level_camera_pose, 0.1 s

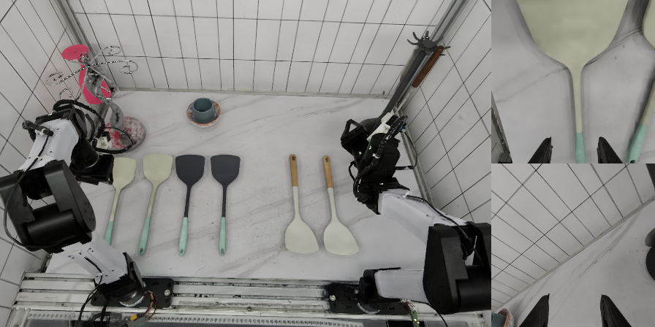R 323 644 535, 3 20 98, 76 63 -15, 38. L -384 743 408, 0 100 -1, 100 0 -2, 35. Camera 850, 2 84 54, 100 -2 0
R581661384503520598576563485038 L404686352500600499600500498035

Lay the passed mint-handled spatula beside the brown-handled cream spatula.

R581661384503520598576563485039 L405684350501600498600499498036
